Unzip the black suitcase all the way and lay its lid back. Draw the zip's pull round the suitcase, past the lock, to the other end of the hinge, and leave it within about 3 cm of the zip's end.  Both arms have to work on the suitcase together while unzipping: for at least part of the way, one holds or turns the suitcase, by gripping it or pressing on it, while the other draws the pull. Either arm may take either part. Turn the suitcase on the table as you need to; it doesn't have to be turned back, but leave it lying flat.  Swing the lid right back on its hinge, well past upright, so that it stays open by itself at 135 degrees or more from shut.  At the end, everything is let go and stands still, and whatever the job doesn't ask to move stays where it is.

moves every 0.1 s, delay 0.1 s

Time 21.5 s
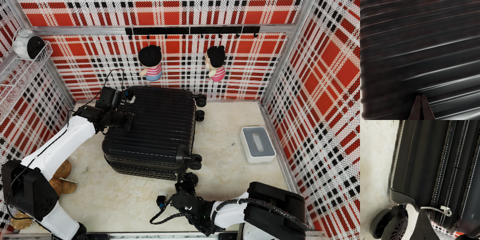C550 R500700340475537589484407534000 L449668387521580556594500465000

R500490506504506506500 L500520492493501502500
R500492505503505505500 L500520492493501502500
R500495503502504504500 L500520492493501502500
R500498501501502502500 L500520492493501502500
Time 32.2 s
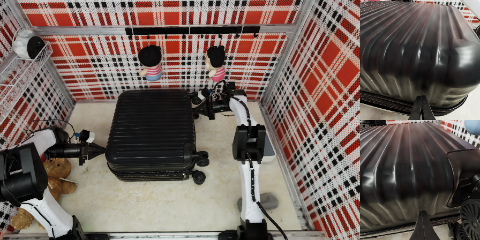C550 R515681416406533509510503599000 L426683358591536520522498403000

R457498482498490505500 L533497459491510495500
R456498481497490505500 L532497460492510496500
R455498481497490505500 L530497460492509496500
R455498480497490505500 L528496461493509496500
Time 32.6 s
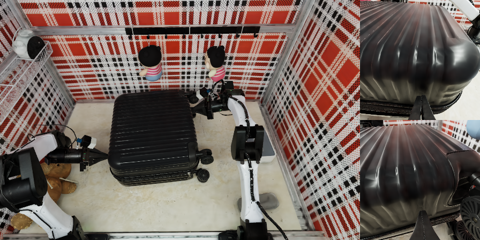C550 R513681416405532508509500600000 L430683351592536516519496402000

R455499479496489504500 L525496462493509495500
R453500478496489504500 L524496464493509495500
R452500478495489504500 L522496466493509495500
R454500477495490504500 L523496468493508496500
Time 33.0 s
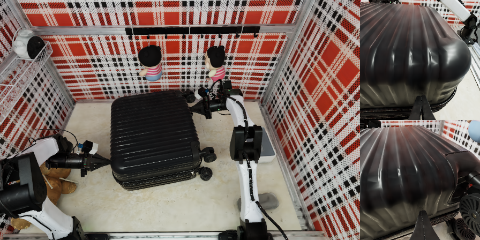C550 R511680416405531507507499600000 L433683345593535512515496401000

R456501477495490504500 L519496472493507496500
R455501477495490504500 L519497474493507497500
R456501476495490503500 L517497476493507497500
R456501476495490502500 L517497476493506497500
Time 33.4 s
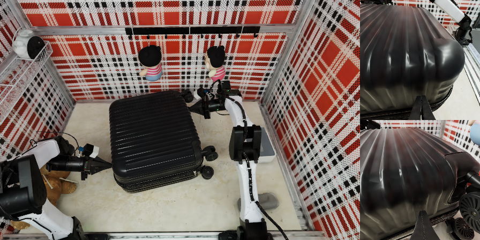C550 R510680416404529506506498600000 L435682342593534510512495401000

R454501475495490502500 L517497475493507496500
R455501475494490502500 L515497475493506496500
R456501475494490502500 L514497478494506497500
R458501475494490501500 L512498481494505497500
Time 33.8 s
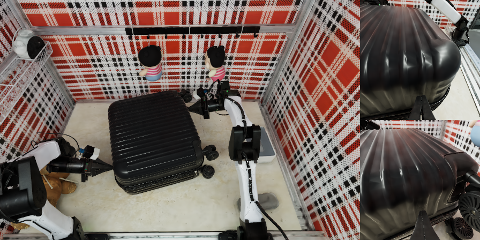C550 R509680416404528506505497600000 L436682339594534508511494401000

R460500475494490501500 L511498483494505497500
R461500475493490501500 L509498483494505497500
R500500500500500500500 L500500500500500500500
hold
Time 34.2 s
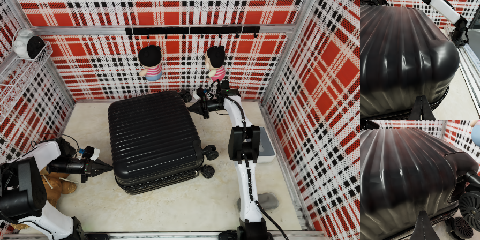C550 R509680416404529505505498600000 L436682339594534508510494401000

R497500499
R496499498
R496498498
R496498498
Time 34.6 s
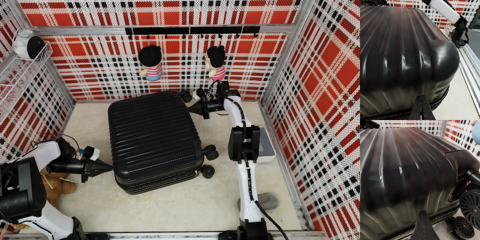C550 R509681416404529505505498600000 L436682339594534508510494401000

R496498498
R496497498
R496495498
R496495498
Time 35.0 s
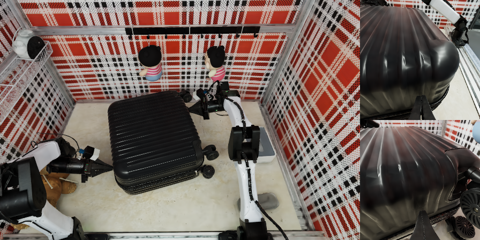C550 R509682416404528505505498600000 L436682339594534508510494401000

R497494497
R497495498
R511490497501502499527
R525485496500504498527
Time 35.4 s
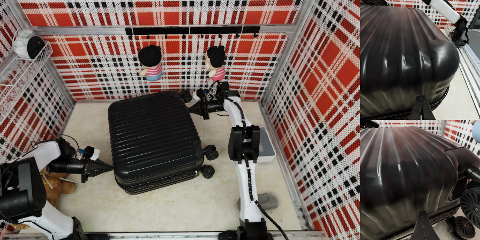C550 R509682417404528506505497600007 L436682339594534508510494401000

R533483495500506498519
R533475491498509493500
R535471488495514487500
R535466486495518482500
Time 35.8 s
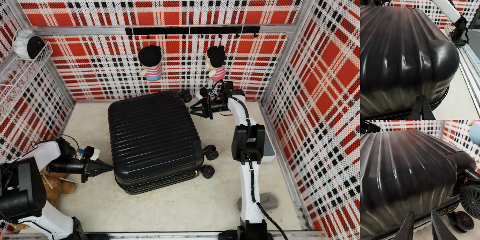C550 R515676412406532509510503599026 L436682339594534508510494401000

R531464485495520480500
R525469481495521479500
R521477480494523479500
R515485477494524480500
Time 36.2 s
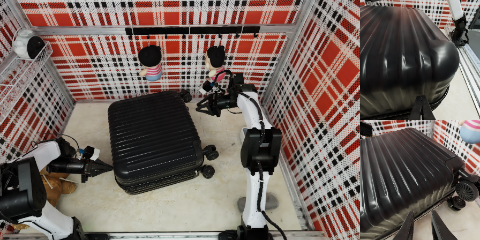C550 R520663403414547520525504597026 L436682339594534508510494401000

R509486476495523481500
R507489483497520484500
R508490484499520486500
R508493482499521487500
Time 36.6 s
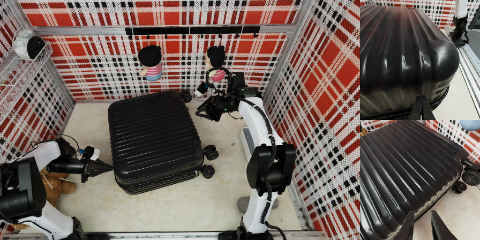C550 R518656390427561531542504591026 L436682339594534508510494401000

R507495476499522487500
R508493489502517490500
R508492489504517491500
R507496488504517492500
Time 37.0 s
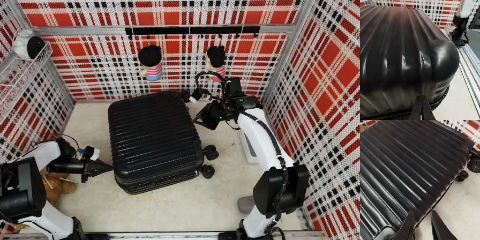C550 R516653379437568538553501585026 L436682339594534508510494401000

R503500478502518491500
R504495487504515493500
R507492488506516495500
R508496487506517495500
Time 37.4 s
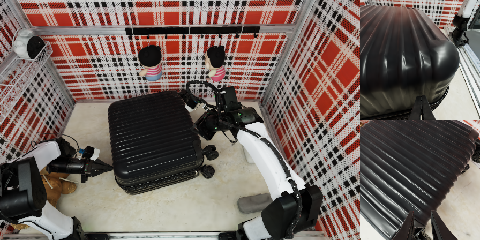C550 R514652368445571544561498579026 L436682339594534508510494401000

R504499478505517495500
R504495488506514496500
R507494490508515498500
R507498488508515499500
